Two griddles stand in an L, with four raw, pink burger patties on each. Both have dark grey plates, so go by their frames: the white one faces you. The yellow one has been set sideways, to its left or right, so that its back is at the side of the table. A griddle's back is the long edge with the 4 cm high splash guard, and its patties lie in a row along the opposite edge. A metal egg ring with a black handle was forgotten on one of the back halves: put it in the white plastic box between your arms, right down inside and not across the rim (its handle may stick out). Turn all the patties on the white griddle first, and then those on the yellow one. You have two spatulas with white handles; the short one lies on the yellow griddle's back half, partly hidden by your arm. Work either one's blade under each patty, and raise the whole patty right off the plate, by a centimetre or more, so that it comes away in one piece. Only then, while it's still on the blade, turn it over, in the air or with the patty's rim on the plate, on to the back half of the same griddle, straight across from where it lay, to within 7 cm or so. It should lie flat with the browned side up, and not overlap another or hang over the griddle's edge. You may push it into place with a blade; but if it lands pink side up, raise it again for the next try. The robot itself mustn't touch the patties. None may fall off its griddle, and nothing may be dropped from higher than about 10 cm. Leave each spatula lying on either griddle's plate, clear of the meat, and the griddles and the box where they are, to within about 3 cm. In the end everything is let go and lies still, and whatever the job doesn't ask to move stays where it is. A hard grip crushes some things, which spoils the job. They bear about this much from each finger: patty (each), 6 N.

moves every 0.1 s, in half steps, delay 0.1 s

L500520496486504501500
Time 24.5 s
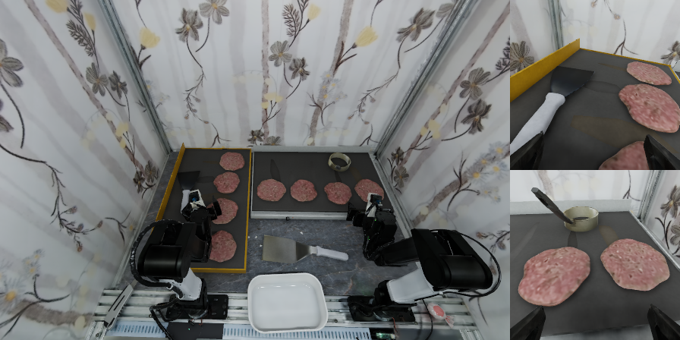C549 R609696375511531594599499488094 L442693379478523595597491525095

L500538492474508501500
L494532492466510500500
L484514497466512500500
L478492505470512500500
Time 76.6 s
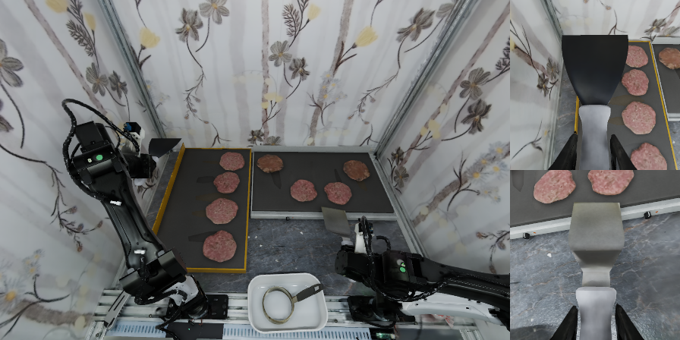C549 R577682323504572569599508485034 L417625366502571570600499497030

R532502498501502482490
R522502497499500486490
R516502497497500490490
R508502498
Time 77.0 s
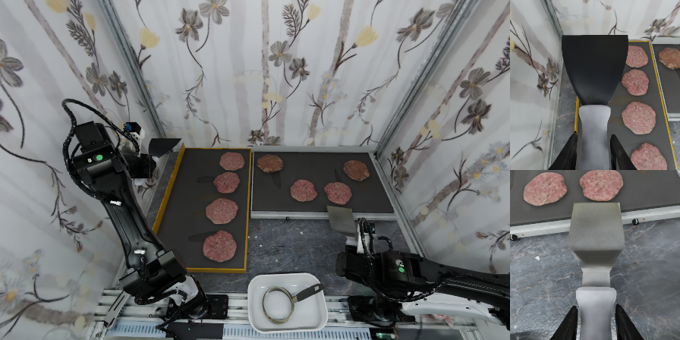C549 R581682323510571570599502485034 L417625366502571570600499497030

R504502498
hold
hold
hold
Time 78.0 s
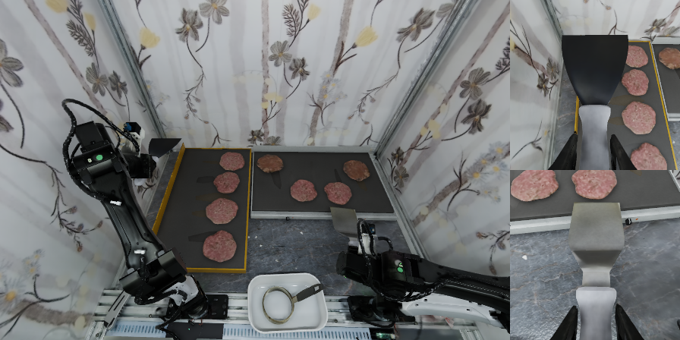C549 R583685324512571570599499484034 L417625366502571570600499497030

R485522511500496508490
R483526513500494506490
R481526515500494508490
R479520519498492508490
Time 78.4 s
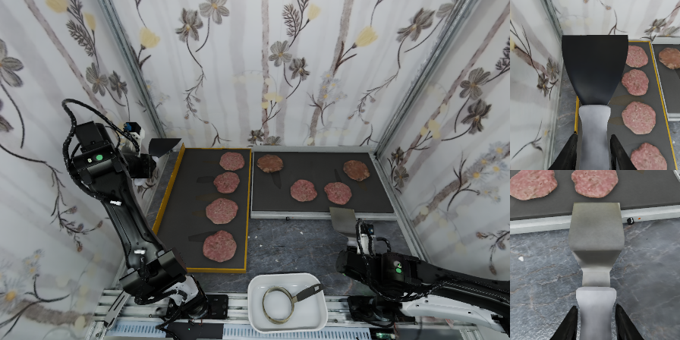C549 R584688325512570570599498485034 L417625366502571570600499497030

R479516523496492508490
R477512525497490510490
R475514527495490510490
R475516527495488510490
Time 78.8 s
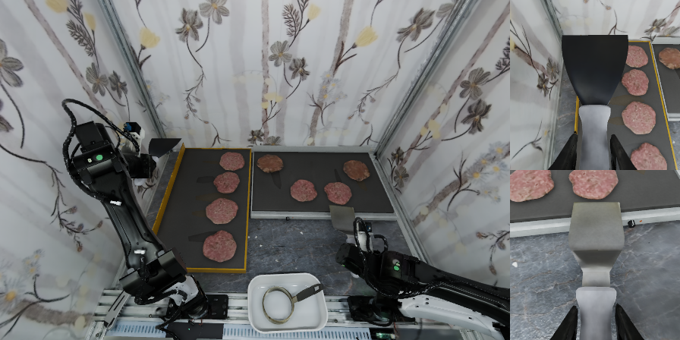C549 R584690330513569571599498484034 L417625366502571570600499497030

R476518529493488510490
R474518533493486510490
R474518537491484511490
R472514546495482510490
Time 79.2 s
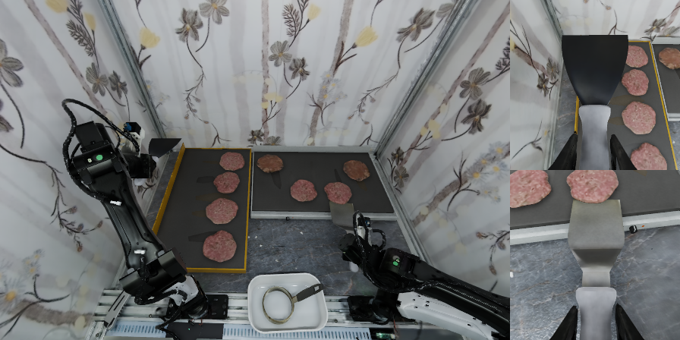C549 R585692335513570570599499483034 L417625366502571570600499497030

R471508552497482510490
R472496570501480512490
R473482588505480512490
R474476610507482514490
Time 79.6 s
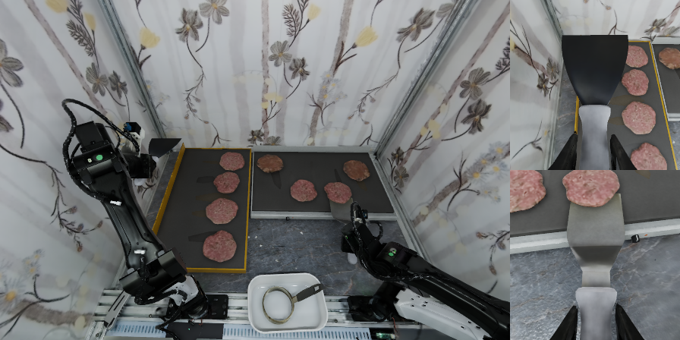C549 R588694343514572568598497483034 L417625366502571570600499497030

R471468626511484513490
R467468636513486515490
R465466640513486515490
R463466640513486515490
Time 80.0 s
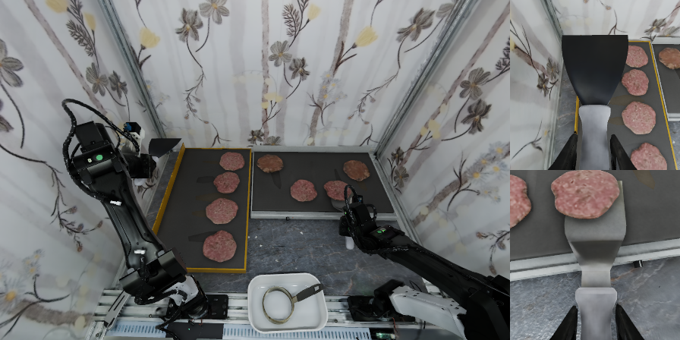C549 R590696359517576563598494481034 L417625366502571570600499497030

R464464644515486515490
R464464646515486515490
R466464646517486513490
R468464648517486513490
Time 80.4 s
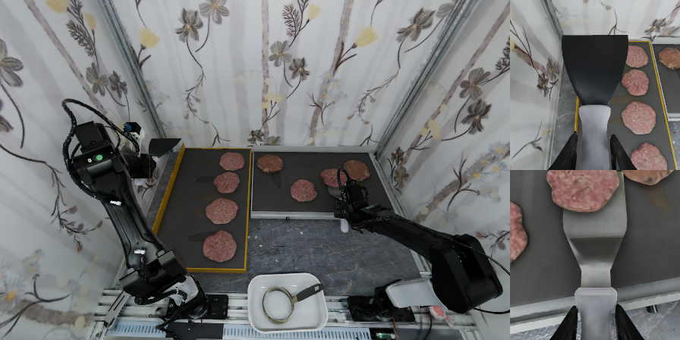C549 R590697377517578561598493482034 L417625366502571570600499497030

R470464646517488515490
R475464640517488515490
R477464631517488515490
R482464615517488513490
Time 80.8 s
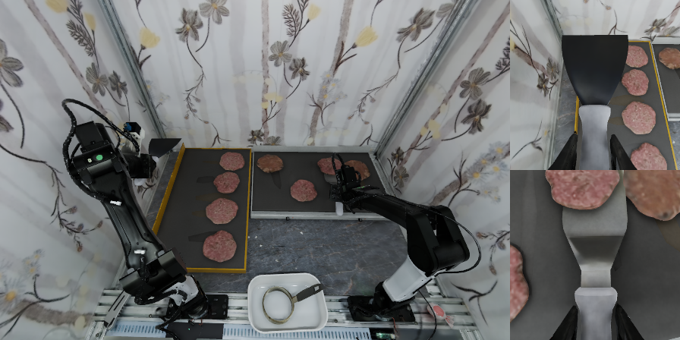C549 R590698394517578560598493482034 L417625366502571570600499497030

R484464603517490513490
R483460587519492513490
R482456581523492513490
R477454559529492512490
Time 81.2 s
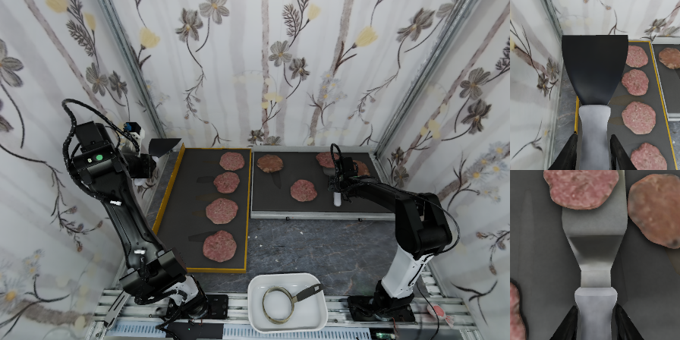C549 R591698403516578560598493482034 L417625366502571570600499497030

R474452543537492512490
R474446533545492512490
R473438527553492509490
R475430521550492507490
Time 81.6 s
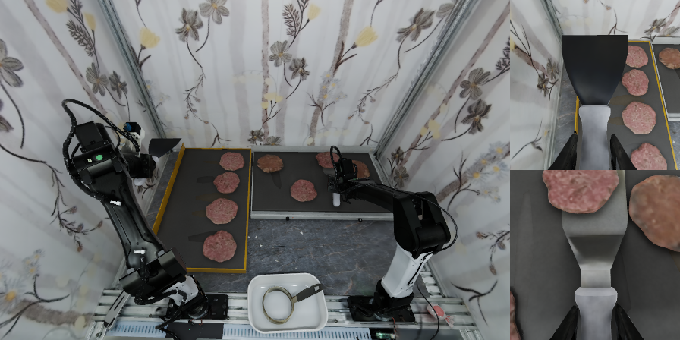C549 R591701403516575564598495482034 L417625366502571570600499497030

R475428519550492505490
R475426523542492506490
R475428525536492508490
R478432529530492508490
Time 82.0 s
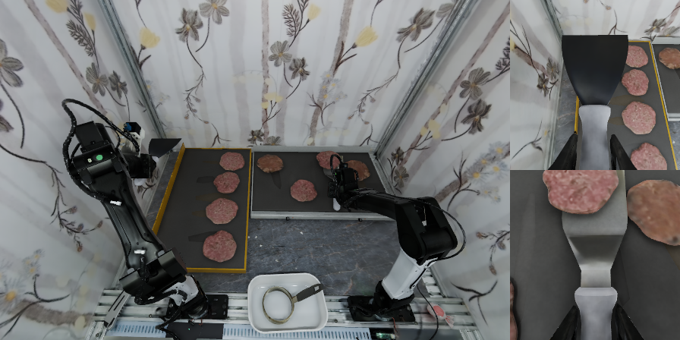C549 R591701400517570570598494482034 L417625366502571570600499497030

R478432531528492508490
R478434531528494508490
R476434533528494508490
R478432533529494510490
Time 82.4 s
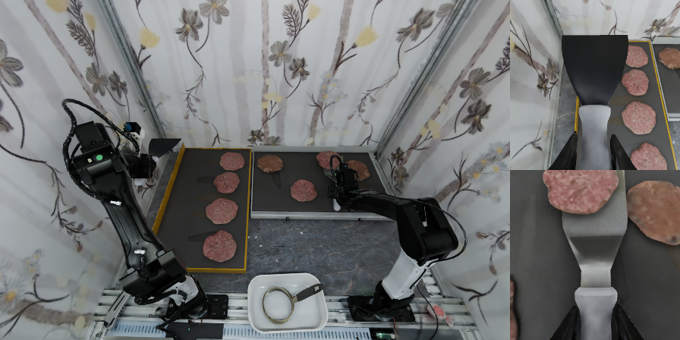C549 R591701400517570570598494482034 L417625366502571570600499497030

R478434533529492510490
R478436533529494510490
R480442533527494511490
R482456529521494509490
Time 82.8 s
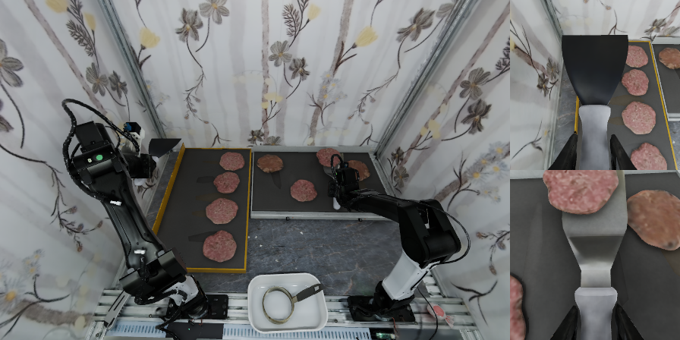C549 R590696401515566574598496483034 L417625366502571570600499497030

R487472523514496507490
R493482516510498503490
R497488512506500502490
R498492508
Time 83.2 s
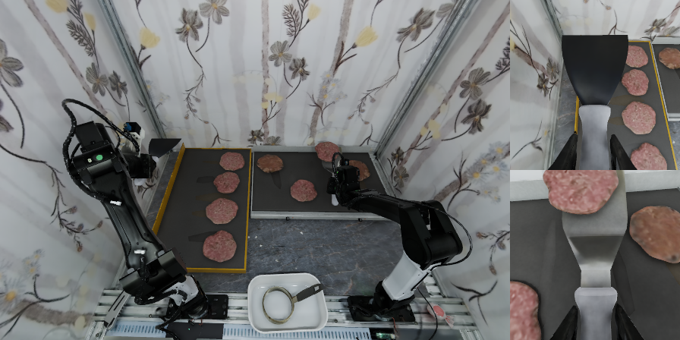C549 R588693403512562577599500485034 L417625366502571570600499497030

R498496504
R500498504
R500498504
R500498504
R500498504
hold
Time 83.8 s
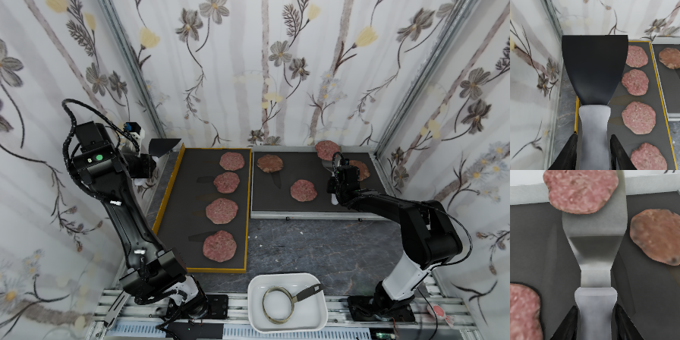C549 R588693403512561578599500485034 L417625366502571570600499497030

hold
hold
R502506498
R502506498
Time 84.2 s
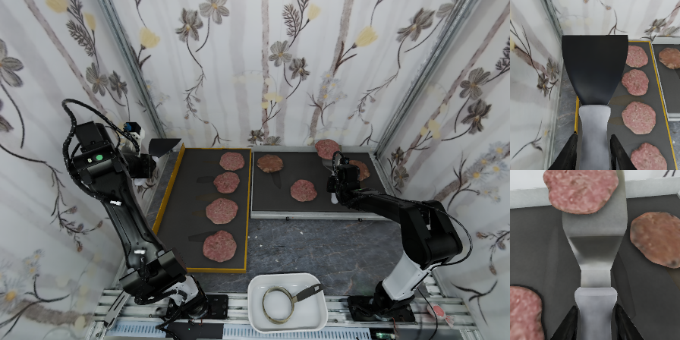C549 R588692404512561579599500485034 L417625366502571570600499497030

R481514485490500501490
R460522472482500503490
R428520462476498503490
R408520457472496505490
R400518457472496505490
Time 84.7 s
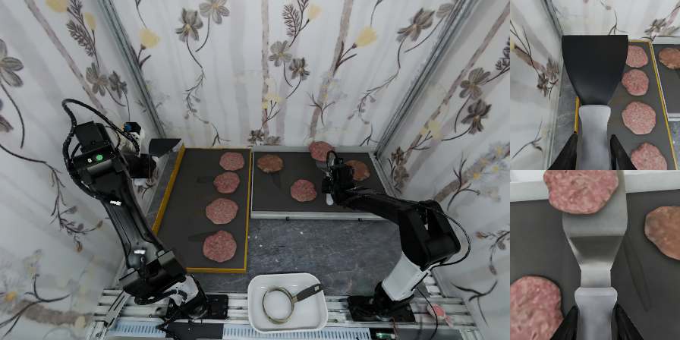C549 R576691401507565576599502490034 L417625366502571570600499497030

R400522459470498506490
R404528461470498506490
R404530463468498504490
R400528471475496511490
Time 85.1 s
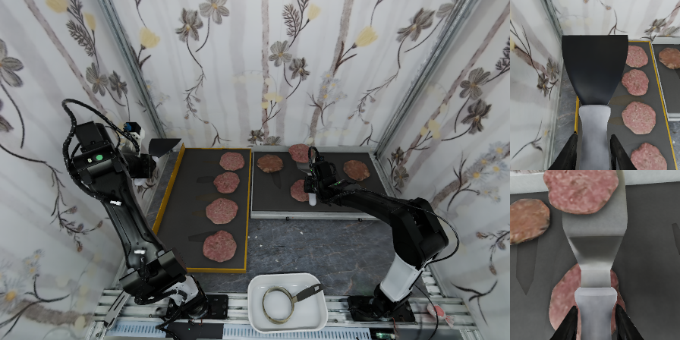C549 R555688398497571571600507497034 L417625366502571570600499497030

R393524482479492519490
R435536489487494527490
R476546497494494532490
R518554495494498532490
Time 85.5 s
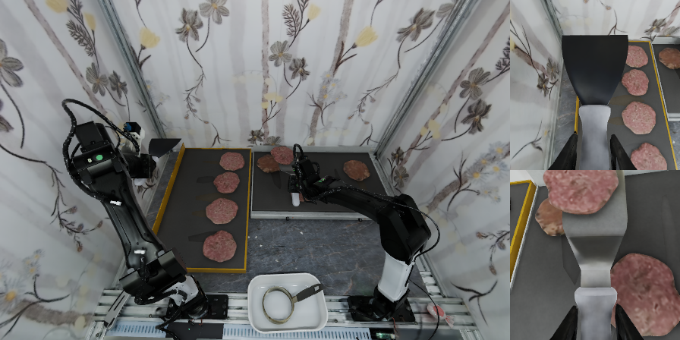C549 R539689397483572568598520503034 L417625366502571570600499497030

R542556492492500532490
R536524494496498540490
R516486497503494550490
R516446495508488578490
